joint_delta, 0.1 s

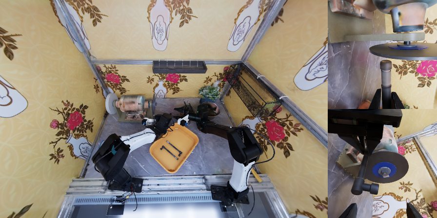R joints 24 117 69 39 -51 -76, 430 24 189, 27 96 -10, 36 0 93, 59. L joints -36 94 55 4 -44 -111, 413 149 161, 87 23 -43, 44 1 90, 10. Camera -45 74 796, 64 5 -77, 8 -100 0

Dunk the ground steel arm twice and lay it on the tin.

R502521515478505507501 L500519512513453494490
